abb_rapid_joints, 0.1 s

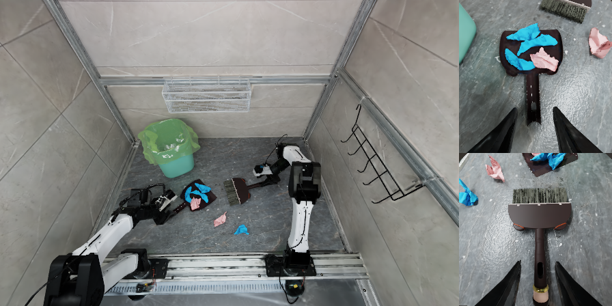R joints -3 130 101 -76 -37 -113, 385 -227 60, -17 62 -77, 97 25 -1, 49. L joints 0 62 26 -26 29 42, 231 221 63, 39 -49 -78, -77 -64 2, 56. Camera -121 -51 902, 64 -1 -77, -1 -100 0
T_ROB_R: MoveAbsJ [-3.2,129.9,101.0,-76.3,-37.2,-113.1], vmax, fine, tool0;
T_ROB_R: g_MoveTo 49.5;
T_ROB_L: MoveAbsJ [-0.1,62.2,25.6,-26.2,28.9,42.2], vmax, fine, tool0;
T_ROB_L: g_MoveTo 56.0;

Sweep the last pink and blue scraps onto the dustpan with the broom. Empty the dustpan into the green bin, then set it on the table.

T_ROB_R: MoveAbsJ [-0.4,129.8,95.8,-68.3,-37.9,-109.1], vmax, fine, tool0;
T_ROB_R: g_MoveTo 49.6;
T_ROB_L: MoveAbsJ [-4.7,69.3,22.6,-13.0,25.3,36.4], vmax, fine, tool0;
T_ROB_L: g_MoveTo 55.0;
